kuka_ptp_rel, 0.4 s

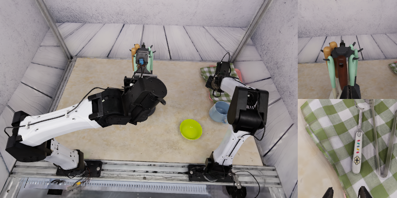R joints -7 110 73 -17 6 14, 480 -388 74, 57 -21 -79, -39 -92 -4, 29. L joints -75 86 95 -39 -70 -26, 245 12 422, 99 -4 -15, -4 -100 -2, 0. Camera -142 -11 825, 56 1 -83, 3 -100 2

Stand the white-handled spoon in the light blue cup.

R: PTP_REL {A1 -0.08, A2 0.32, A3 0.29, A4 -0.17, A5 0.12, A6 -0.01}
R: GRIP(28.4)
